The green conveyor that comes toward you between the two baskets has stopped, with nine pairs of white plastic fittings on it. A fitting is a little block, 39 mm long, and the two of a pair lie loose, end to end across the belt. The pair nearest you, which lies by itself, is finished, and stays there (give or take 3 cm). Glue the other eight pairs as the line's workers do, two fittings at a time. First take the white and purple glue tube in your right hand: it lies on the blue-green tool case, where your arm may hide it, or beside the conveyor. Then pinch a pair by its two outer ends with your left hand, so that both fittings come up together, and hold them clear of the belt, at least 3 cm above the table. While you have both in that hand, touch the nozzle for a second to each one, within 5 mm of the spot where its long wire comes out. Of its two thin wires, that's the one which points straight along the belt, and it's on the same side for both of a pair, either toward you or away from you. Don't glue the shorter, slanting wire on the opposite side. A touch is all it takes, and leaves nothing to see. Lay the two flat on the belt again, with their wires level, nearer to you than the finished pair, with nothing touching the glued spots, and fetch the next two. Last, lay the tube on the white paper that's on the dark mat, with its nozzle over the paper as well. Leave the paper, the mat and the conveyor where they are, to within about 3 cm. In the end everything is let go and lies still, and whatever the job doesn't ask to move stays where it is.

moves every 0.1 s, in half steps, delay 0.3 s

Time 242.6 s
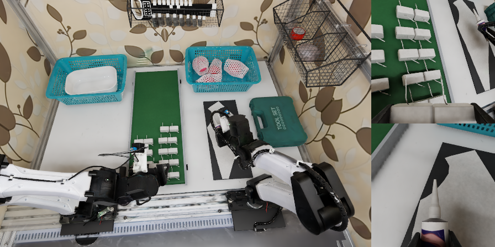C558 R533705362476563574596502529026 L472691313530570565593464495076

R533438541544550526490 L437554509508490545490
R525436534538534523490 L445542509509494539490
R520440530532522521490 L449530510509496533490
R514448525527516516490 L449526510509496533490
R512452521525514514490 L453518510510496527490
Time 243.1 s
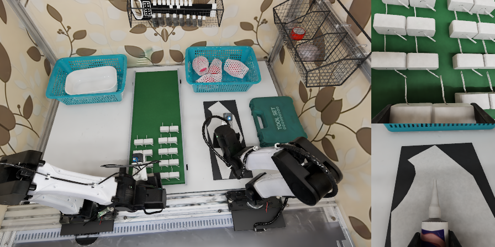C558 R537708364499555584600503500026 L463705312505576564599487507076

R510454521523512514490 L457512508508498523490
R506458519521510514490 L461508507506498519490
R503464516517506511490 L463506507506498519490
R501474514513504507490 L463506507506498519490
R499484508508502505490 L463506507506498519490
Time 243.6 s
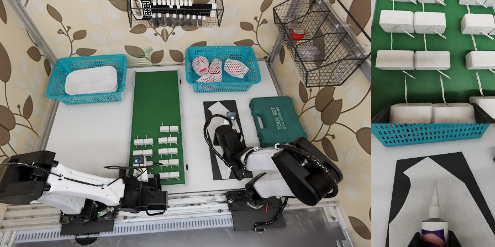C558 R538705366502548588600507494026 L461708312499576565600494508076

R498492504 L465504507507500517490
L471502506505500512490
L484500505503500508490
L494498503
hold
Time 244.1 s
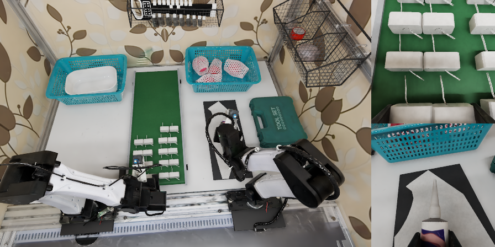C558 R538701368502543590599511492026 L457709313494575566600500508076

hold
hold
hold
L502500498500500500519
L502500498500500500519
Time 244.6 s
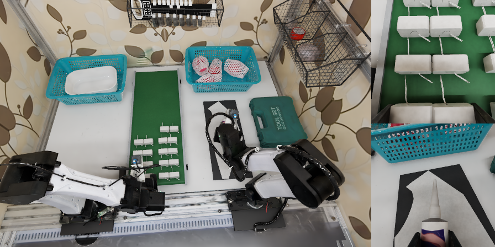C558 R538701368502543590599511492026 L456709313493574567600502508076

L502500500500500500514
hold
hold
hold
L504488498499500490500
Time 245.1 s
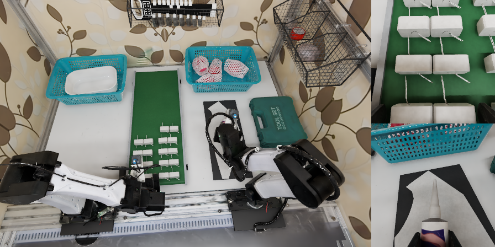C558 R538701368502543590599511492026 L456709313492574567600503508093

L504478500499500482500
L504454498499500464500
L502438500500500452500
R500512498496498498490 L500424500501500442500
R502522496492500495490 L498420502499500440500
R505536492489500491490 L460430527501500464500
R507544491485500489490 L424442550501500488500
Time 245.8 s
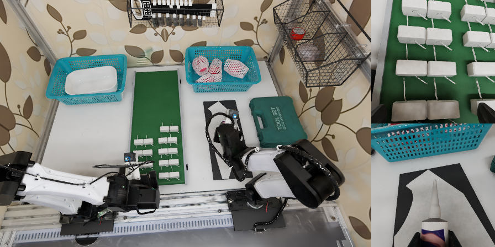C558 R538702367502544590599511492026 L457699313511573568597478509093

R507546489485500489490 L388464571500502520500
R507544489485500489490 L373482574499512542500
R507540491487500491490 L374490572496520554500
R505532492489500493490 L386492571493530558500
R504524494493500493490 L410486567494540550500
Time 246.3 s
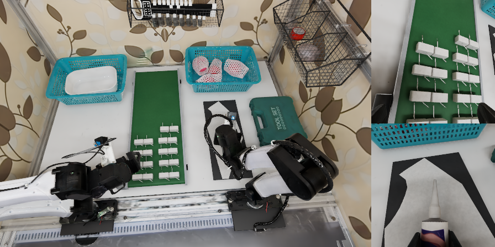C558 R539708366505551586600505492026 L439684326512568572591463520093

R504522494492500495490 L434472571499546540500
R502516496494500496490 L468462570506548529500
R502510498 L488454567512544521500
R500508498 L514454553517538509500
R500508498 L521456542520528502500
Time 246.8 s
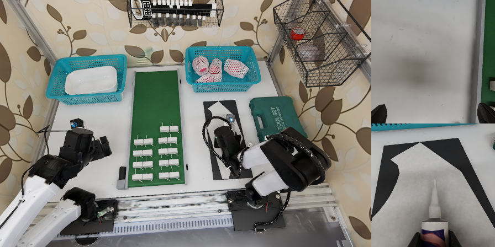C558 R540712365506555583600501492026 L411686336486576563597496526093

R500508498 L523458534520520498500
R500506498 L519460532520514496500
R500504500 L518460530519510494500
L518462528519510492500
L514466525517506493500
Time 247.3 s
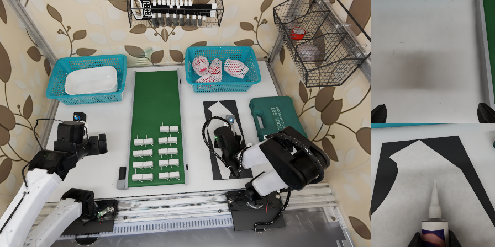C558 R541713364507556583600500492026 L410685340488576563599505512093

L511476517512504495500
L505486510508502497500
L504492504
hold
hold
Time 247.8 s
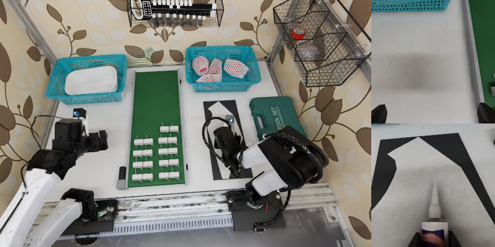C558 R541714364507556582600500492026 L412681343493572569600502508093

hold
L498504498
L498504498
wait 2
L498504498
L500504498
L500504498
R500500500502500500530 L500504498
R500500500502500500530 L500504498
R500500500500500500525 L500504498
L500504498
L500504498
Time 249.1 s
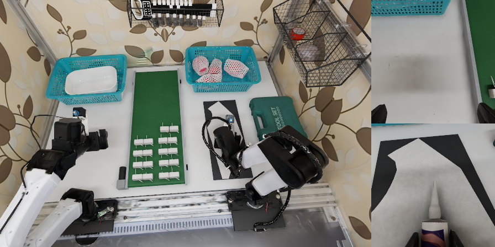C558 R541714364507556583600500491041 L412681344494571570600502508093

hold
R498482502506500504500 L500504498
R493462507513500509500 L500504498
R492426501509500511510
R495404492501500510510
R499388468478500502526 L500504498
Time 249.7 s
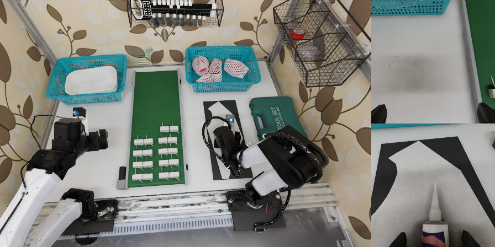C558 R540712365507554584600501491054 L412681344494571570600502508093

R505398440451498492521
R512448423433496482520
R521494413428496476510
R525536422440496477505
R521550438455496482500
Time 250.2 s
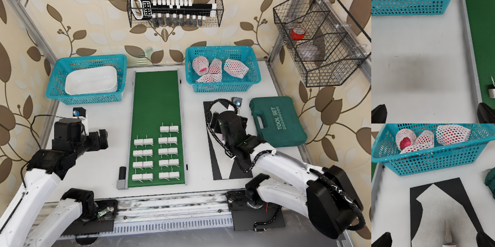C558 R537680367502550586599513490088 L412681344494571570600502508093

R514546457469498489500
R504528472480498494500
R499516484488498499500
R495508488494496501500
R495502494
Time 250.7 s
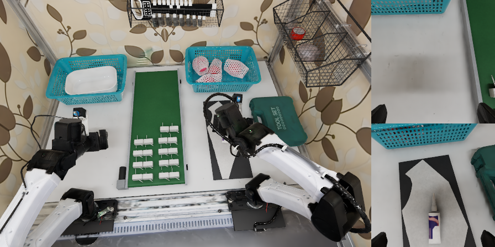C558 R540682358508568573599501489093 L412681344494572570600502508093

R496500496
hold
hold
hold
hold
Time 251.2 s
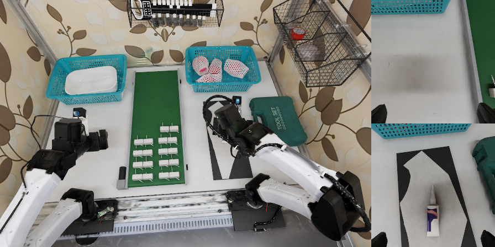C558 R540684357507571570600500490093 L412681344493572570600502508093

hold
hold
hold
hold
hold
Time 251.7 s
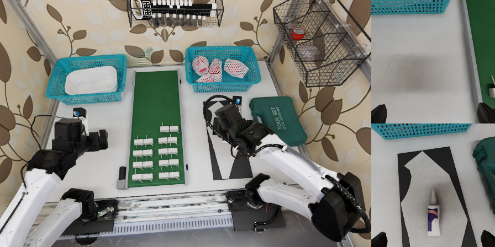C558 R540684356506571570600501490093 L412681344493572570600502508093

hold
hold
hold
hold
hold
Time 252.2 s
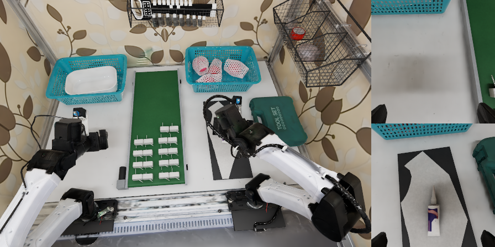C558 R540684356506571570600501490093 L412681344493572570600502508093

hold
hold
hold
hold
hold
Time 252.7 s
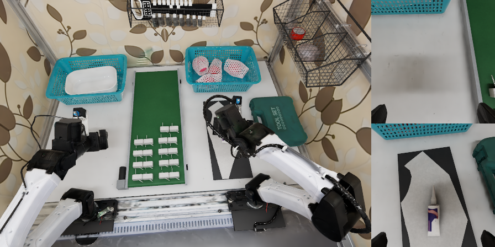C558 R540684356506571570600501490093 L412681344493572570600502508093

done
